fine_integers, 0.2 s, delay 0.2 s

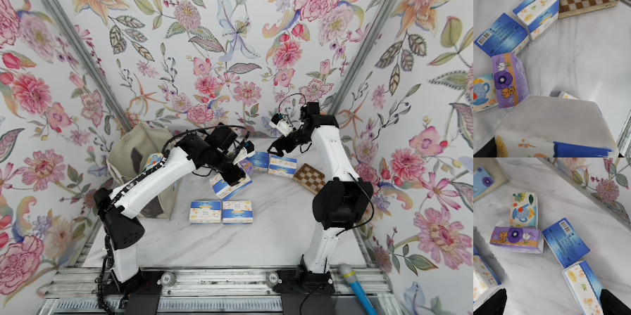R 459 -232 246, 39 51 -77, 74 -67 -8, 94. L 320 -66 244, 23 -48 -85, -87 -49 5, 77. Camera -59 -61 793, 64 0 -77, 0 -100 0
45944,-23225,24589,-24575,-10401,-8380,9402,32044,-6629,24407,23786,-13722,6495,7714

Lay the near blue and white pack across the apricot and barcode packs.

52103,-18586,14323,-21122,-15996,-7744,9520,27071,-4303,18239,21640,-20769,2874,7064
